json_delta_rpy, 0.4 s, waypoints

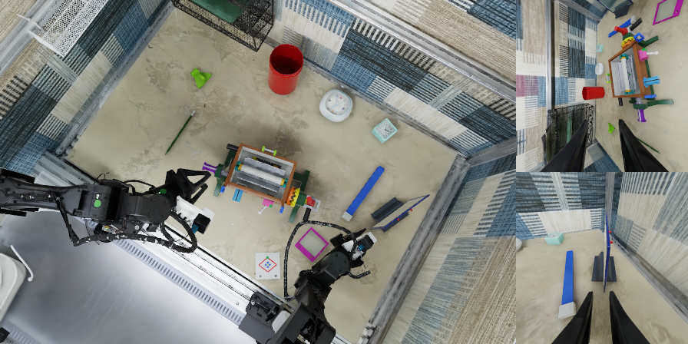R 343 -388 92, 88 -37 -30, -38 -93 2, 24. L 215 59 310, 75 -39 -53, -58 -2 -81, 40. Camera 163 -126 1189, 16 9 -98, 53 -85 0

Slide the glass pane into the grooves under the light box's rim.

{"right": {"position": {"x": -2.9, "y": -5.2, "z": 6.6}, "rotation": {"roll": 0.0, "pitch": -2.4, "yaw": -1.7}, "grip": 0.25}, "left": {"position": {"x": -8.2, "y": 3.3, "z": 15.2}, "rotation": {"roll": -0.2, "pitch": -4.9, "yaw": -7.1}, "grip": 0.44}}
